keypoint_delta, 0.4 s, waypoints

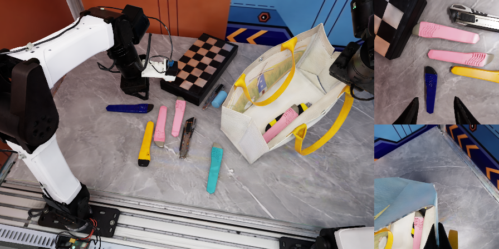R 369 405 398, 39 78 49, 74 6 -67, 4. L -122 550 491, 18 98 12, 4 12 -99, 47. Camera 687, 0 83 56, 100 0 0

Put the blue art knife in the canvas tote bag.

R500500500503500497497500503 L445557529483497468489510478
